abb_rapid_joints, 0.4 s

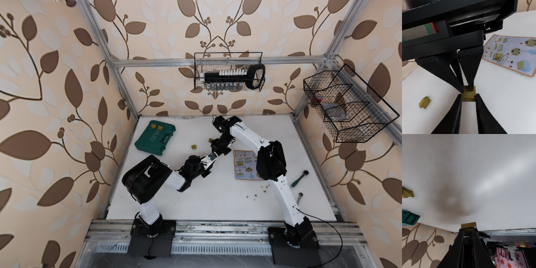R joints 35 142 131 -78 -27 76, 353 37 82, -25 38 -89, -67 -73 -12, 13. L joints -37 100 27 46 2 22, 331 56 75, 70 -56 -44, -70 -64 -31, 24. Camera -135 51 881, 63 7 -78, 7 -100 -4
T_ROB_R: MoveAbsJ [34.8,142.1,130.7,-77.8,-26.7,76.4], vmax, fine, tool0;
T_ROB_R: g_MoveTo 13.2;
T_ROB_L: MoveAbsJ [-36.6,100.3,27.4,45.6,1.6,22.0], vmax, fine, tool0;
T_ROB_L: g_MoveTo 24.5;

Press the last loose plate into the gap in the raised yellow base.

T_ROB_R: MoveAbsJ [34.6,142.1,130.5,-78.7,-24.8,76.5], vmax, fine, tool0;
T_ROB_R: g_MoveTo 7.7;
T_ROB_L: MoveAbsJ [-36.5,100.0,27.2,46.6,0.2,21.8], vmax, fine, tool0;
T_ROB_L: g_MoveTo 0.0;
